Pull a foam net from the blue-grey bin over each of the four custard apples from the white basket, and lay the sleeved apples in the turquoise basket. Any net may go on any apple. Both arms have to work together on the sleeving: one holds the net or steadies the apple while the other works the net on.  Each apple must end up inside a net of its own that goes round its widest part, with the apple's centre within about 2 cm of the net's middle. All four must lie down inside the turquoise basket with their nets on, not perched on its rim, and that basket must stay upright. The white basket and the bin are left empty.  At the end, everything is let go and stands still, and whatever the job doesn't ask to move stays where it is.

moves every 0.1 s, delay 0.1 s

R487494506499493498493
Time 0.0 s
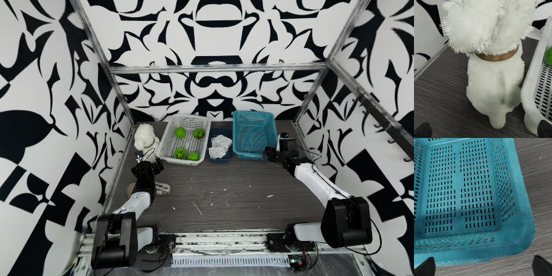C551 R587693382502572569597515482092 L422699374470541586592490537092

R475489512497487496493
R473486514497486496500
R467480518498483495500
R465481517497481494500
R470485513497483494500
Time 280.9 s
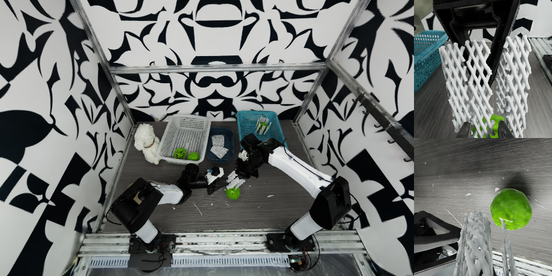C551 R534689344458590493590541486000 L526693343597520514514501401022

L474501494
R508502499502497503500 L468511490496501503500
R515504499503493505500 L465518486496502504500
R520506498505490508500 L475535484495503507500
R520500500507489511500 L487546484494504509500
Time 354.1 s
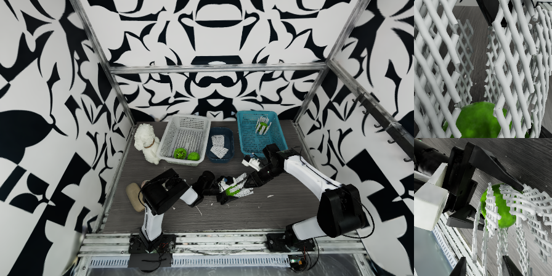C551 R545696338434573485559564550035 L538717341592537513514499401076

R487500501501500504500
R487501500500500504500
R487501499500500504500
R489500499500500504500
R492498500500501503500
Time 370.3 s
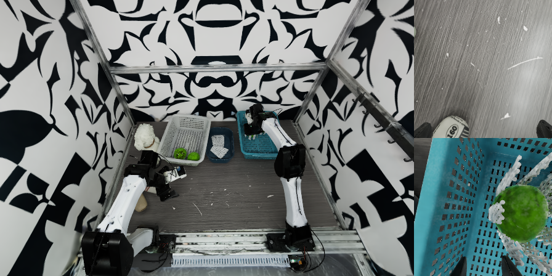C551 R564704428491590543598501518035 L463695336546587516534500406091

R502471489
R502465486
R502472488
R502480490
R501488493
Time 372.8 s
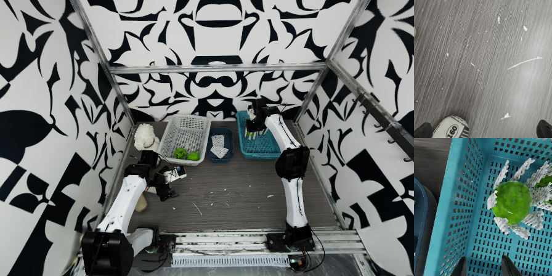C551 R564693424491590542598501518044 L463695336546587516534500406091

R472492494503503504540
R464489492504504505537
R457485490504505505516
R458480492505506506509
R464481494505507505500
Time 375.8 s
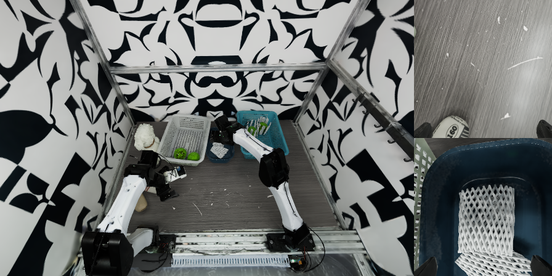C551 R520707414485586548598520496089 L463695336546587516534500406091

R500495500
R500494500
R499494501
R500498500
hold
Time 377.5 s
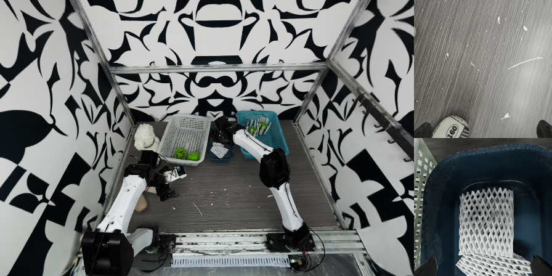C551 R519706416485584552598520495089 L463695336546587516534500406091

R498542511498500497500
R499543511498500497500
R500537510498500497500
R499528511
R499523511
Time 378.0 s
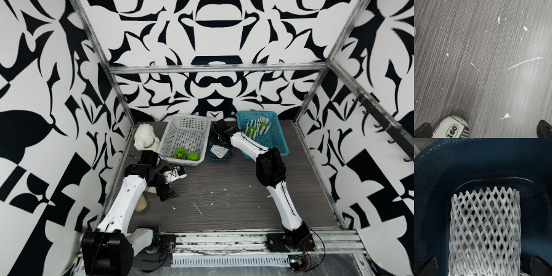C551 R518715417487586550598519495089 L463695336546587516534500406091

R499521512
R500521512
R500521512
R501521512
R501521511
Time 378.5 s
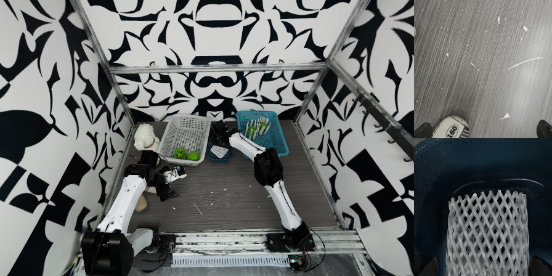C551 R517719419486585550598519495089 L463695336546587516534500406091

R502518510
R503516508
R503514507
R503514507
R503514506
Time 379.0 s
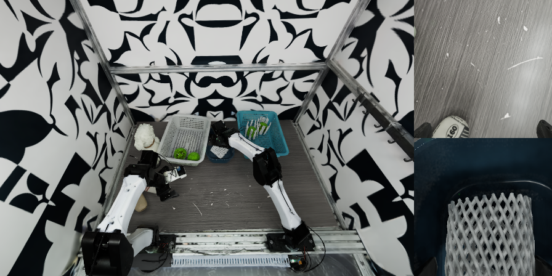C551 R517719420486585551598519495089 L463695336546587516534500406091

R504514507
R503514504
R503510503
R503503503
R502500502
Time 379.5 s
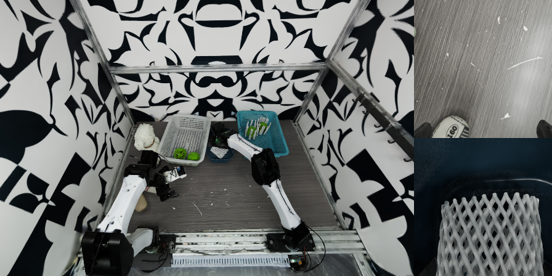C551 R517723421487586550598517496089 L463695336546587516534500406091

R502500501
hold
hold
R500500500500501500460
R500500500500500500460
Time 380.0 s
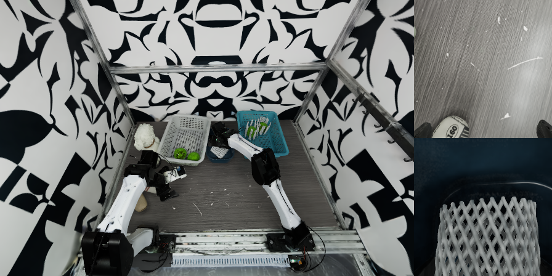C551 R517723421487586550598517496062 L463695336546587516534500406091

R500500500500500500470
R500500500499500500491
R500500500499500500495
hold
R501501498
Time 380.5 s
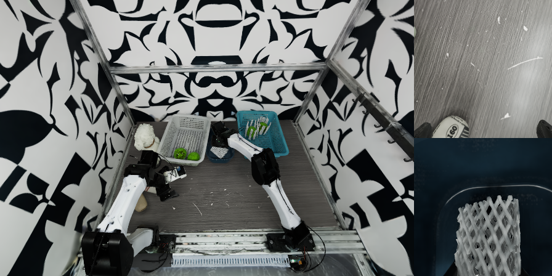C551 R517722422487585551598518496043 L463695336546587516534500406091

R501502497
R501501498
hold
hold
hold
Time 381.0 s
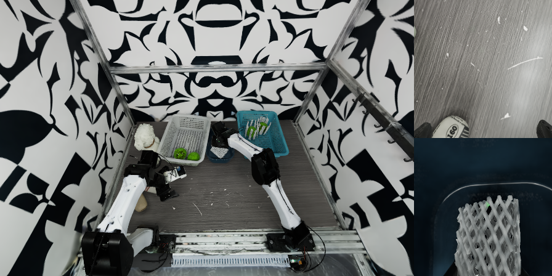C551 R517723421488586550598517495043 L463695336546587516534500406091

R500484496
R501469492501500501500
R501450489
R500432488504500502500
R498413489506500504500
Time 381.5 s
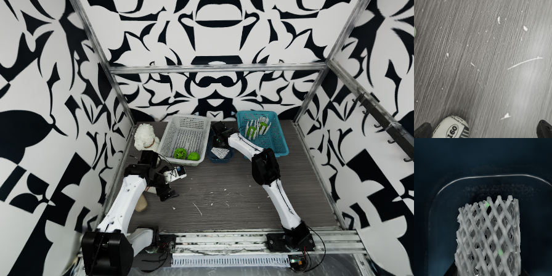C551 R519720419489588546599515495043 L463695336546587516534500406091

R497423493507500504500
R498423492506501504500
R500449490503501502500
R500467489
R500483489
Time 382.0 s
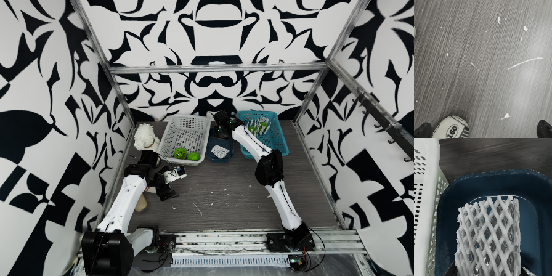C551 R519699419486584552598519495043 L463695336546587516534500406091

R499485491
R497483493
R497483494
R497483495503500501500
R497485496503500501500
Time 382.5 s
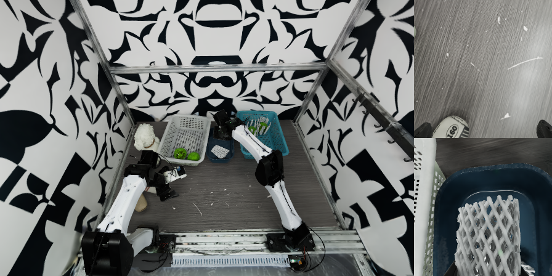C551 R519698417487585551598518495043 L463695336546587516534500406091

R499491499
hold
R500505502
R500505502
R500504502
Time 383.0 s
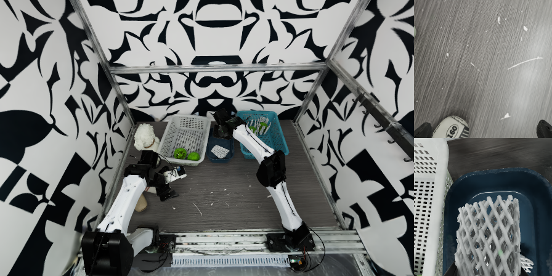C551 R518694416486584553598519495043 L463695336546587516534500406091

R500504502
R500504502
R500503501
R500503501
R500503501
R500503501
R501500486499502500500
R503498471499505499500
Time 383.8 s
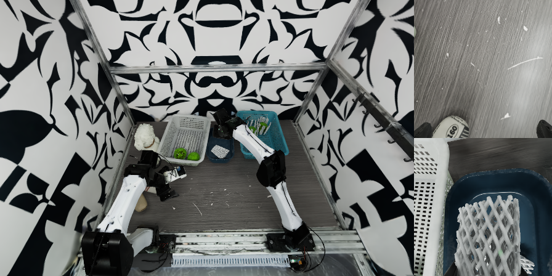C551 R518695416486584553598519495043 L463695336546587516534500406091

R504492458499508499500
R498477469503506501500
R496468472506507503500
R501473470505509503500
R507483459502511501500
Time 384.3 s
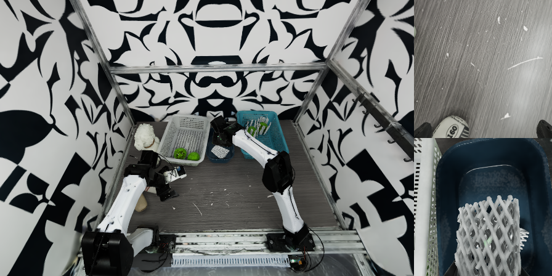C551 R519696402493586551598516487043 L463695336546587516534500406091

R504486469501508501500
R503486469502508501500
R505489466502510500500
R508492455500511499500
R505490466501508500500
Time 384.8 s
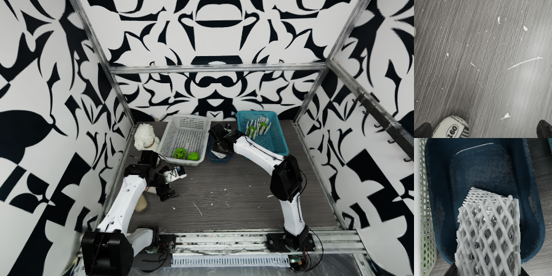C551 R519694386498586551596515477043 L463695336546587516534500406091

R507490466501509500500 L500501501498497502500
R511494463500510499500 L500501502496493505500
R513498454499511498500 L500502503494490507500
R509496464499508498500 L499501503495491506500
R510500465500509498500 L497502504494489507500
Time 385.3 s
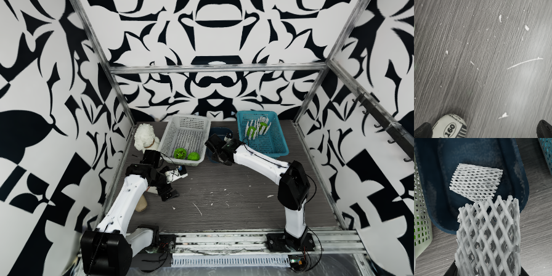C551 R520694373502586551594515470043 L464695336542590516539498408091

R512505465500511498500 L496503504494488509500
R514512456499512497500 L498503503493487510500
R511506466500509497500 L497503502494489508500
R511508469500510498500 L495503502494488508500
R513511470501511498500 L495503503493487509500
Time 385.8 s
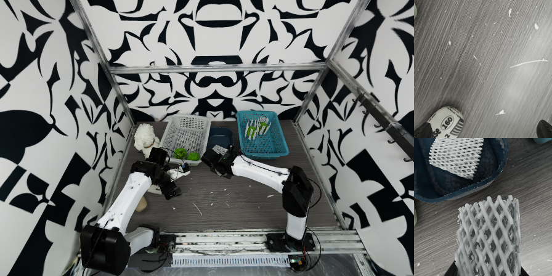C551 R521699360509587549590513459043 L464696337531594514550496414091

R514518463500512497500 L497503503492487510500
R511511471500508497500 L497502503494490508500
R511512473500509498500 L496503502494488509500
R513516473501511498500 L495503501494487510500
R514521469500511497500 L496503502493487511500
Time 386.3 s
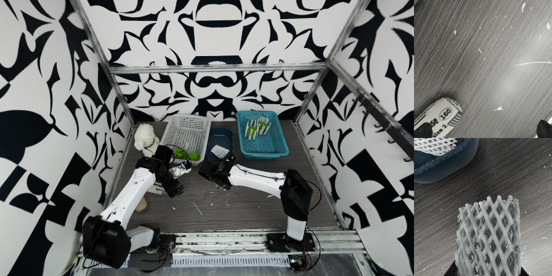C551 R522707351514587547586512451043 L465697338522597511559495420091

R511523473500510497500 L496503502492486511500
R509522482501510497500 L495503502493486511500
R510523488500509496500 L495502501493486511500
R511522491500507495500 L494502500494489509500
R511521493499505495500 L495502500495490509500
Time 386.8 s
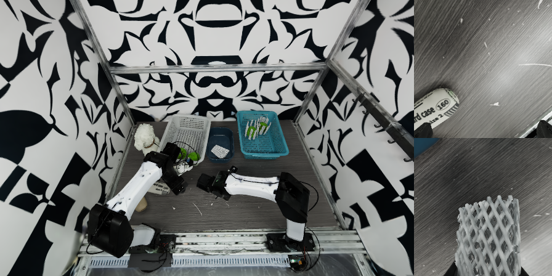C551 R522715343518587545580513442043 L465697339511599505571496430091

R510517494500504495500 L495502499495491508500
R510516495499503494500 L496502499496492508500
R510516495499502494500 L495502500496493507500
R511516495499502493500 L495502500496493507500
R511515495499502494500 L496502500496494507500
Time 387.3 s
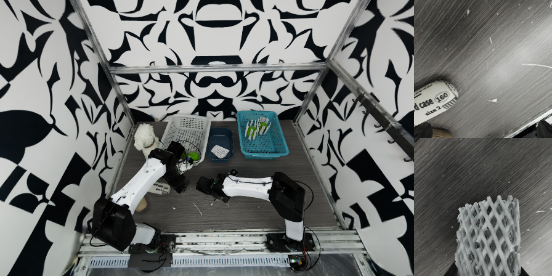C551 R522719343519587545578514439043 L464698339506600502576497435091

R511515495499502493500 L496502499496494507500
R511513495499501493500 L496502499497495506500
R512510495499501493500 L496501499498497505500
R512507495499500494500 L496501499498498504500
R512505495499500494500 L496501499498499503500
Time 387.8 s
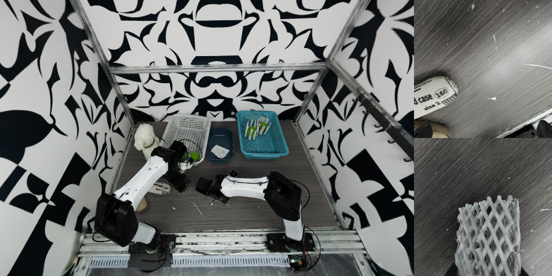C551 R522722343520587544577514437043 L464698339502600500579498438091

R512505495499499493500 L497501499499499503500
R512504495499499493500 L497501499499499503500
R511504495499499494500 L498500499
R510504496499500494500
R507502498499500496500
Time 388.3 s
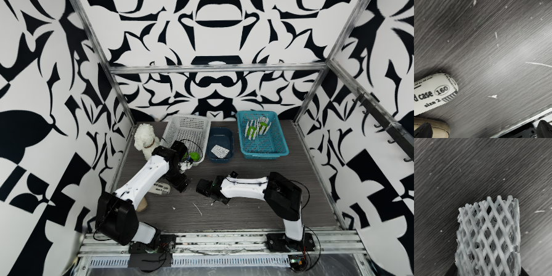C551 R524723342524587544578510438043 L464698339500600499579499439091

R503501499
hold
hold
R498499500
R498499501
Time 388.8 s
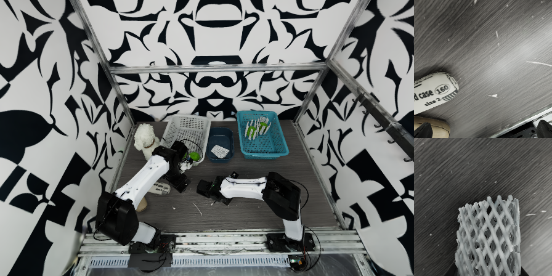C551 R525723342526586543578508438043 L464698339500600499579499439091

R498499501
R498499501
R498499501
R498499501
R498499501
R498499501
R498499501500500501540
R498499501500500501540
R498499501500500501529
R499499501500500501508
hold
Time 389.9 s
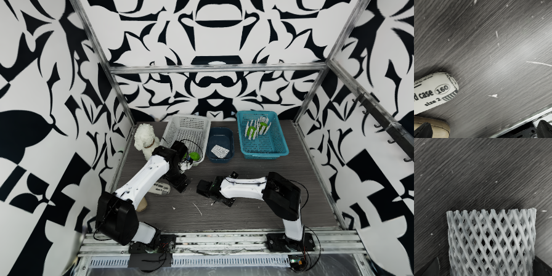C551 R525723342525586543578508438089 L464698339500600499579500439091

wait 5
R500485496499499501500
R500470493499498501500
R501465492499497502500
R508463492497493505500 L515503501
R517467491494488506500 L530505502
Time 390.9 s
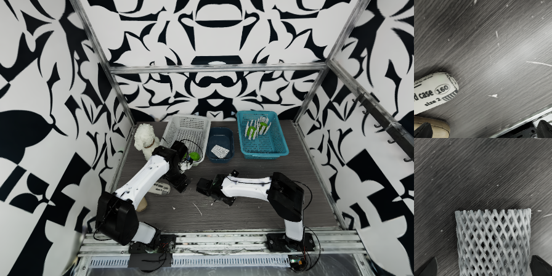C551 R524715342522587545578512439089 L464698339499600499579500439091

R523475491493486505500 L537506503
R526483493492484506500 L539507505
R524489496492482507500 L540507506501496499500
R521493496492482507500 L539507505501496499500
R518491497492481509500 L540508505501496498500
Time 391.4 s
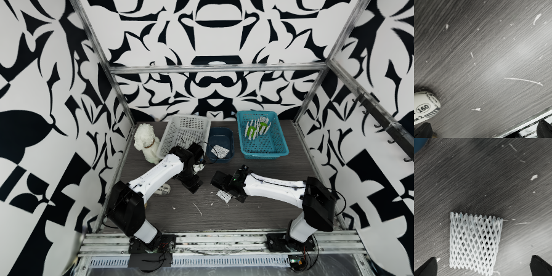C551 R535706340508591540586514451089 L481700339498600498577500436091

R517491497492480510500 L541508505500495499500
R516492496492480509500 L539507505500495499500
R516491495493479510500 L541507504500496499500
R515492494492478510500 L541508503500496499500
R515493494493479510500 L539507503500496499500
